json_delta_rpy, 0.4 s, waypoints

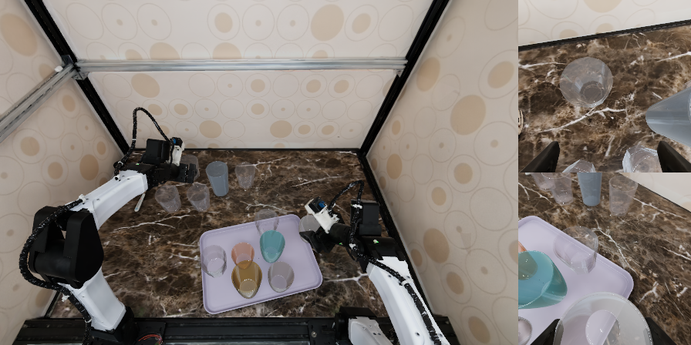R 263 -223 155, 55 55 -63, 72 -69 3, 72. L 498 217 145, 67 -13 -73, -19 -98 0, 92. Camera -61 -58 798, 64 -1 -77, -1 -100 1

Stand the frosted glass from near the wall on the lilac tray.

{"right": {"position": {"x": -85.0, "y": 5.1, "z": -20.7}, "rotation": {"roll": 1.2, "pitch": 2.2, "yaw": 6.4}, "grip": 0.73}, "left": {"position": {"x": 63.7, "y": 15.1, "z": 1.7}, "rotation": {"roll": -0.5, "pitch": -0.5, "yaw": 4.4}, "grip": 1.00}}
